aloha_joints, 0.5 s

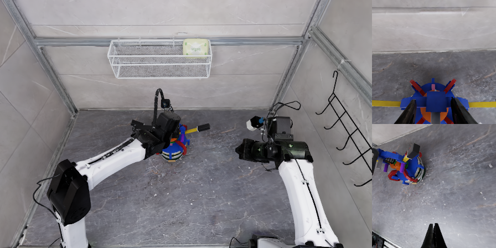R joints -4 69 71 -58 -28 7, 298 -251 249, 52 42 -74, 8 -89 -45, 0. L joints -43 109 92 -17 -33 -22, 457 9 227, 87 -7 -49, -7 -100 2, 44. Camera -120 -51 885, 65 -1 -76, -2 -100 0
[-0.753, 1.907, 1.606, -0.304, -0.580, -0.379, 0.49, -0.068, 1.208, 1.240, -1.005, -0.482, 0.119, 0.00]

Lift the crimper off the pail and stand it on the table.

[-0.745, 1.933, 1.617, -0.303, -0.561, -0.361, 0.49, -0.068, 1.208, 1.240, -1.005, -0.482, 0.119, 0.00]
